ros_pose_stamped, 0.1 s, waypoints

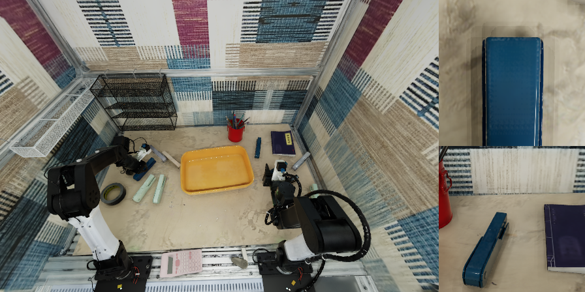R 357 -314 125, 99 -8 -9, -8 -100 0, 52. L 427 336 30, 28 -16 -94, -48 -88 1, 25. Camera -50 -65 794, 63 0 -78, -2 -100 -1
right_pose: {position: {x: 0.3570, y: -0.3143, z: 0.1252}, orientation: {x: 0.736, y: -0.032, z: 0.676, w: 0.027}}
right_gripper: {position: 0.0518}
left_pose: {position: {x: 0.4274, y: 0.3364, z: 0.0296}, orientation: {x: 0.956, y: -0.242, z: 0.160, w: 0.046}}
left_gripper: {position: 0.0250}

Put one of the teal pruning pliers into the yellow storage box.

right_pose: {position: {x: 0.3584, y: -0.3191, z: 0.1310}, orientation: {x: 0.747, y: -0.041, z: 0.663, w: 0.036}}
right_gripper: {position: 0.0509}
left_pose: {position: {x: 0.4261, y: 0.3363, z: 0.0579}, orientation: {x: 0.956, y: -0.243, z: 0.157, w: 0.047}}
left_gripper: {position: 0.0000}
